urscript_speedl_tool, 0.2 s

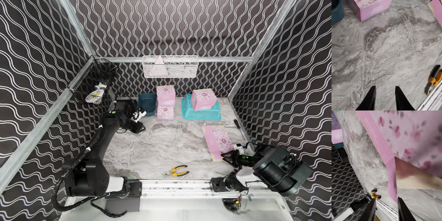R 370 739 218, -69 63 35, 47 76 -45, 30. L -148 621 360, 50 83 26, 77 -29 -57, 30. Camera 799, 0 78 63, 100 0 0

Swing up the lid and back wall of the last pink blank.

speedl(in_tool([-0.002, 0.025, 0.001, 0.00, -0.03, 0.01]), a=5) # right
rq_move(189) # right
speedl(in_tool([0.000, 0.000, 0.000, 0.00, 0.00, 0.00]), a=5) # left
rq_move(172) # left
